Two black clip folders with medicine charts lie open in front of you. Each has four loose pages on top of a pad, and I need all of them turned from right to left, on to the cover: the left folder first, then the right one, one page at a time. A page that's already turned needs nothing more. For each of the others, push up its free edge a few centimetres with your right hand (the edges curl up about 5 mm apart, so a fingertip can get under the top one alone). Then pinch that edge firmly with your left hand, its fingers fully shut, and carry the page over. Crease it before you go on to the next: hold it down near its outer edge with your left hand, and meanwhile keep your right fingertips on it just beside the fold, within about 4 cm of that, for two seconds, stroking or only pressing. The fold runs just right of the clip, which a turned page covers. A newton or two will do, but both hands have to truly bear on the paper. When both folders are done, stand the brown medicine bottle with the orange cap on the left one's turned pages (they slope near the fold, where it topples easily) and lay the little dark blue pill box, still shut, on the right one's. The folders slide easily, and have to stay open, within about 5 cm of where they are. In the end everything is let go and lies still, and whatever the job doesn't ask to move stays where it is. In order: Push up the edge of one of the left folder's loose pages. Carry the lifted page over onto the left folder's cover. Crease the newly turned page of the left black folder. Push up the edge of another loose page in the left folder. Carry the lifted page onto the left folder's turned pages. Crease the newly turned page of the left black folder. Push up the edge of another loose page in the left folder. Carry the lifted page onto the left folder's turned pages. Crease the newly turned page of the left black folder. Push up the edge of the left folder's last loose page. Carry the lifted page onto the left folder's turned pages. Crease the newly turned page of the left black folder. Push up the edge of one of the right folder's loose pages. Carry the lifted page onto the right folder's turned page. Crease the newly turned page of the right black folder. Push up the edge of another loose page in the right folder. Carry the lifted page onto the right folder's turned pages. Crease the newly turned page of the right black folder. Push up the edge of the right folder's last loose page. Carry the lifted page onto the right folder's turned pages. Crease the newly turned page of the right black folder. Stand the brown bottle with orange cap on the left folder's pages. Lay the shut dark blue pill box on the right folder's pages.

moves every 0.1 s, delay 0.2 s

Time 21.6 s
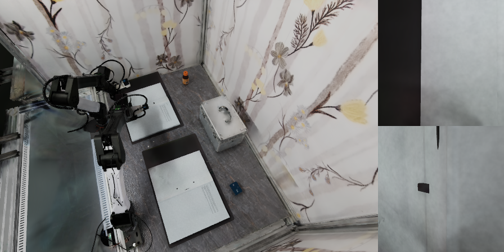C560 R414746418501580560531557424000 L392751455539587528539512409059

R501498501 L497506496498498501500
L497506496498498501500
L497506496498498501500
L497506496498498501500
R498505505 L497508495497498502500
R496511509 L497510495497498502500
R497521503496499499500 L496511493496498502500
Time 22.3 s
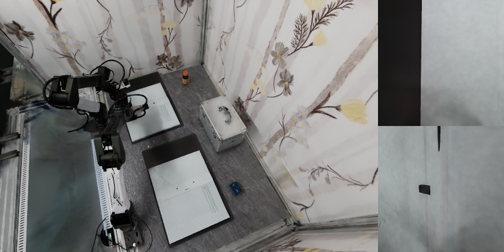C560 R414746419502580560531557424000 L392751455539587528539512409059

R498531491492499499500 L495511492496498502500
R499526488492499499500 L494512491496498503500
R499522487492499499500 L494513490496499503500
R499523486492499499500 L494514489495499504500
R499524486492499499500 L493515488494499504500
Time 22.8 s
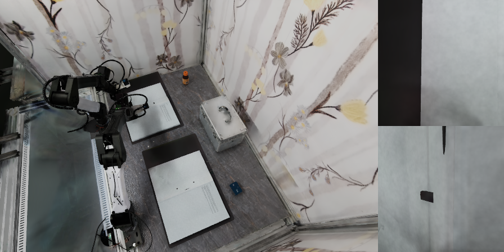C560 R414748421502580560531557424000 L392751455539587529539512409059

R500525485491499499500 L492515487494498504500
R499526485491499499500 L491516486493498505500
R499527484491499499500 L491517484493498505500
R500528484490499499500 L491518483492498506500
R500529483490499499500 L490519482492498506500
R500530483490499499500 L489520481491498507500
R500530482489499499500 L488521480491498507500
R500531481489499499500 L487522479490498507500
R500530482489499499500 L488521480491498507500
R500529483490499499500 L489520481491498506500
R500528484490499499500 L490519482492498506500
R499527484491499499500 L491518483492498506500
R499527484491499499500 L491517484493498505500
R499526485491499499500 L491516486494498505500
R499525486491499499500 L492515487494498505500
R499524486492499499500 L493514488494499504500
R499523487492499499500 L493514489495498504500
R499522487493499499500 L494513490495499503500
R499521488493499499500 L495512491496499503500
R499521488493499499500 L495511493496499503500
R498506497498499500500 L503499505502500498500
R497491505504500500500 L510486517508501493500
R509483501505501499514 L505474516506500496500
R520476496507503498510 L499463515504500498500
R540469488509506496526 L501448501498499498500
R558463480510509493518 L506439486493500496500
R575462481512512491533 L515449460487501494500
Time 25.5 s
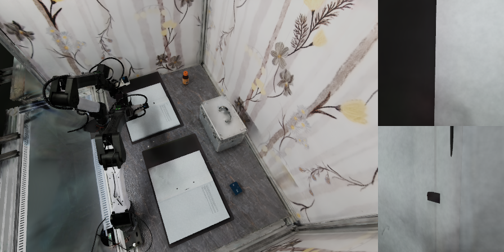C560 R415746420503577564531560426019 L392743459540586533540516410059

R580458488517512489523 L523461440482501492500
R577458492520511488534 L528473427479500491507
R573459492520510488523 L527476425479498491507
R569461488520509488531 L526476429480496491506
R569461483519509488519 L525476431480495491500
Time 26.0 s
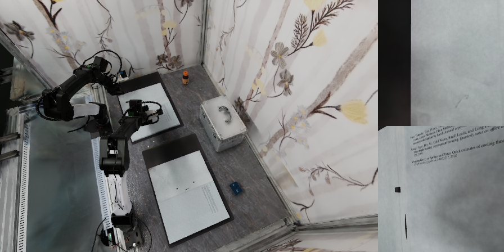C560 R446741410523570568524564427073 L400728442546586521536504407065

R556466474516506490513 L524475434479493492505
R543470469514503492500 L521475437479490493500
R526479472511500494500 L520475441479488494505
R515487479510497495500 L519475444479485494500
R505492491509496497500 L517478456481483495500
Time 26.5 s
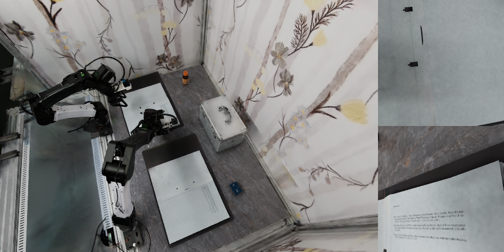C560 R468740397537560571521569431095 L411720412555584498525481405071

R500496498507496497500 L518478466484482494500
R499491503507496498500 L517479482488481494500
R499493504506496498500 L517481488491484493500
R498497501504496499500 L514483496494487494500
R498500499502497499500 L511485501496490494500
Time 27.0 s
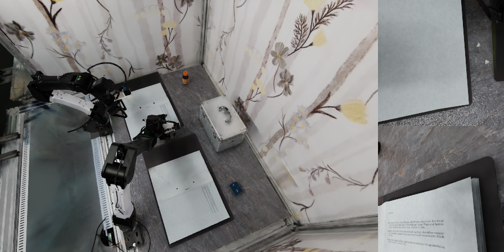C560 R469740395537555574523572435095 L414717395555582486532464412073

R498501498501497499500 L508486503498493495500
R498502497501497499500 L507486502499496495500
R498502497501497499500 L506487502499497495500
R498502497 L506487501499498495500
R499501498 L506489501500499496500
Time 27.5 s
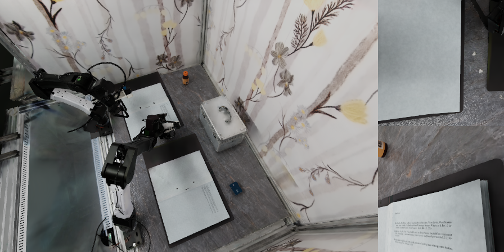C560 R469740395537554576524573436095 L416716395557581487537461416073

R500498500 L504492500
R501497500 L502496500
R501498500
hold
hold
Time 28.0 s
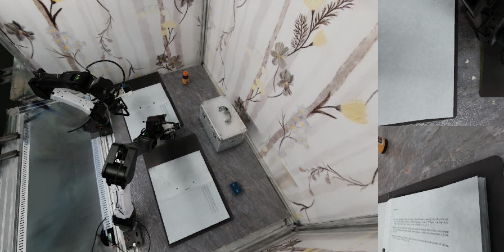C560 R469740395536553577526573437095 L417713395560579488537459416073

hold
R490499502500499500500 L500501500
R480499505500496500500
R473499507500495500500 L500501501
R470499507500494500500 L501501502
R472499506500495500500 L501501502
R478498505500496500500 L501502502
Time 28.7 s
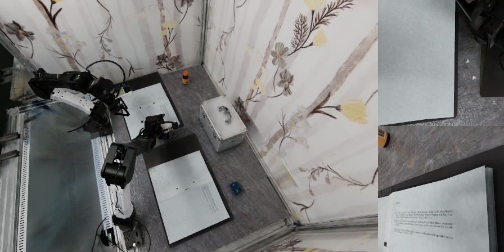C560 R464740396532553578529573438095 L417714395560579488537460416073

R485496508500499500500 L501502501
R489493512500501500500 L502502501499503500500
R493488516500502501500 L501502501499503500500
R496483520501503502500 L501503500499503500500
R498478520501503504500 L501503499499504500500
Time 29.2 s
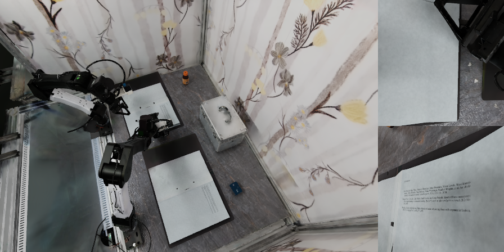C560 R457739399529553580531573440095 L418713397560579489538460417073

R499476518499503506500 L501503499499504501500
R499475519498502507500 L501504499499503501500
R498474521499502508500 L500504498499503501500
R496483520498500509500 L500503498499503500500
R494494519497499509500 L500503499
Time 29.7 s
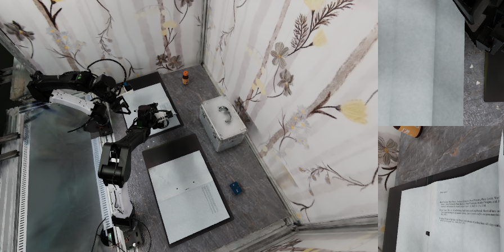C560 R458725408529550582528577443095 L419714398560579489537460416073

R493505514496498508500 L499503499
R494510510495498506500 L499503499
R496509505496499505500 L499504499
R498506504498500504500 L499504499
R499504503499501503500 L499503500
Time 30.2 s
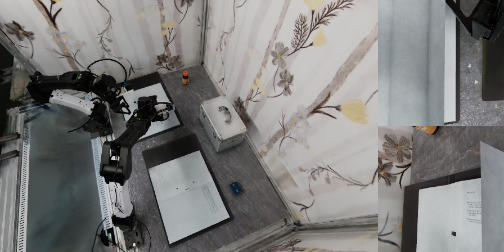C560 R456721414523552582525579444095 L419714398560579487535459416073

R499504503499501503500
R499504503499501503500
R500504503499501503500
R500503503
R500502502
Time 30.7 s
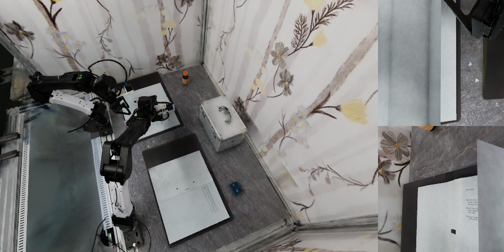C560 R456721414523552582524579443095 L419714398560579487535459416073

hold
hold
hold
L507506500500500497500
L514511500500500495500
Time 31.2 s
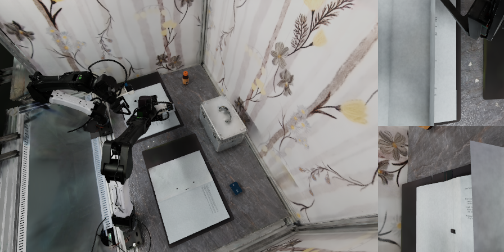C560 R456722414522553582522579443095 L419714398560579487535459416073

L516517502500498495500
L518517503500497494500
L516522498500497495500
L514527493499496496500
L508527491500498499482
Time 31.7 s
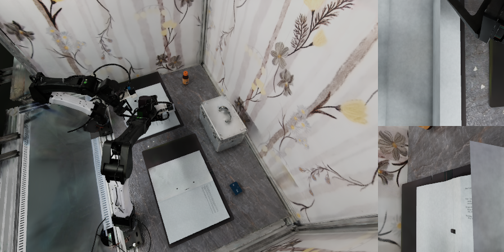C560 R456722414522553582522579443095 L422722398561578487535458416073

L504523492500500500482
L503512497501499501467
L500507500501500501477
L500502501501499501465
L500502502501499500476
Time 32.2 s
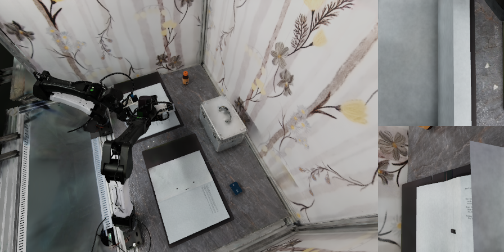C560 R456722414522553582522579443095 L422732395560579486535459416033

L500502502501499500478
L500502502501499500490
L498502501501500501500
L495504501501501503500
R502499495 L490498501501504504500
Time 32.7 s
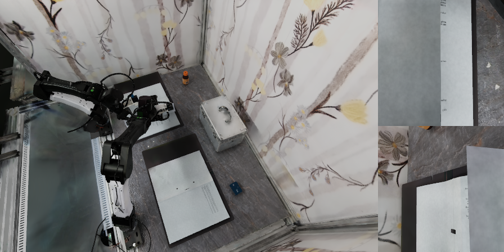C560 R456722414522553582522579443095 L422733395559579486535459416001

R503499489 L485492502501506506500
R504499484 L489478512501503503500
R504497480 L493467521500498500500
R502489484 L495474516
R500477491504499498500 L496485505
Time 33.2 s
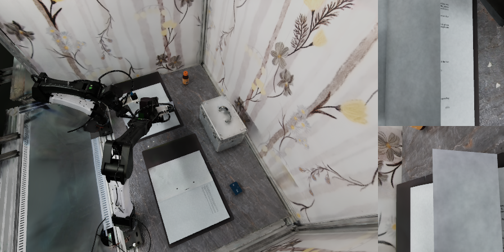C560 R458728411522557579521577439095 L421728399559579487536459416001

R498474496505499498500 L497493498
R497477497505499498500 L497494497
R497480496504499498500 L497494497
R497481496504499498500 L497495497
R497483497503499498500 L498496498
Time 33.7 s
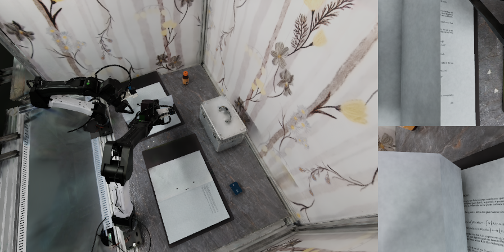C560 R458726410522556580521577440095 L421725402560579488538459417001

R498489499 L499498498
R499497499 L499499498
R500504499 L500499498
R499505499 L500499498
R500504499 L500500498
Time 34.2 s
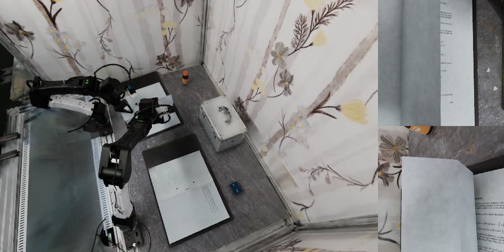C560 R458721409523553582523579443095 L420724402560579488537460416000

R500504499
R501504499
R500503499
R500503499
R500503500
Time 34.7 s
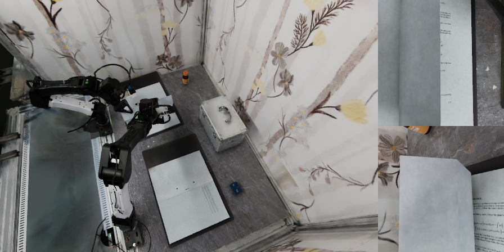C560 R458721409523553582523579443095 L420724401559579488536460416000

R501503499
R501502500 L495498499500504501500
R501502500 L489495499500509502500
R500502500 L486489505500510502500
L485484510500510502500
L485483515501510501500
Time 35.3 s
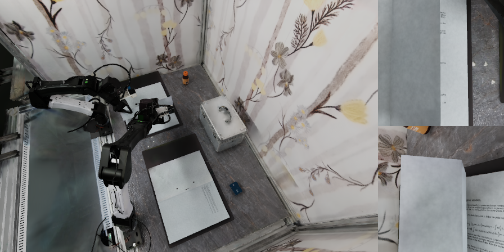C560 R458721409523553581522579442095 L418722402559580485532460414000

L485484517502510500500
L486487522504509499500
L486489526505509499500
R497502501500500501494 L487493531506507499500
R494503502499499501494 L488496535507506499500
